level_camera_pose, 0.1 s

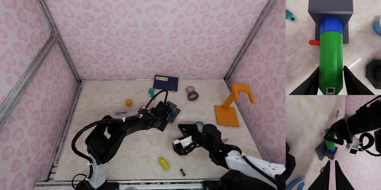R 198 745 386, -59 38 71, -33 -92 21, 12. L 100 808 446, 30 86 41, 82 -1 -58, 53. Camera 871, 0 78 63, 100 0 0
R550686346441538571467408521012 L525702361530586541582499442053

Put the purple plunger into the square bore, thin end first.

L524701361530586541582499443053
